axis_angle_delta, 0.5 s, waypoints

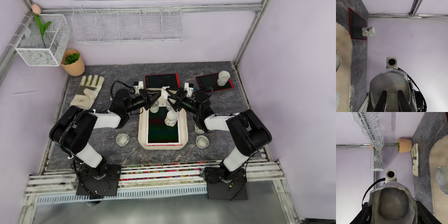R 340 -13 208, 53 85 -3, -4 -1 -100, 60. L 338 32 210, 51 -86 -3, 4 -1 100, 12. Camera -171 -7 916, 50 -1 -87, 2 -100 2

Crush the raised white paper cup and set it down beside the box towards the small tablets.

right position: -0.3 -4.4 -0.7; rotation: -0.95 -0.18 0.27 8.6; gripper: 5.7
left position: 0.0 3.1 0.0; rotation: 0.72 -0.54 -0.44 6.0; gripper: 3.2
